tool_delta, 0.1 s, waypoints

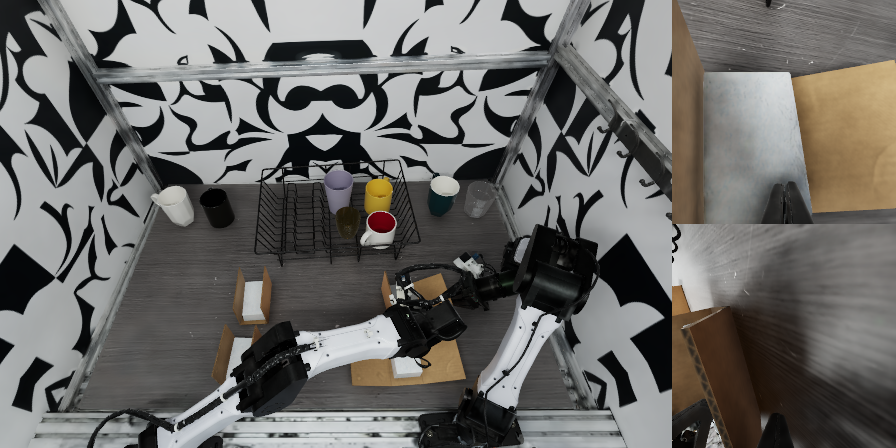R 261 848 417, -81 59 2, 58 81 -7, 0. L 159 817 372, 13 73 67, 97 -23 6, 0. Camera 868, -2 78 62, 100 3 0

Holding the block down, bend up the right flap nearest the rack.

R496432505513503496500 L476485517505496505500
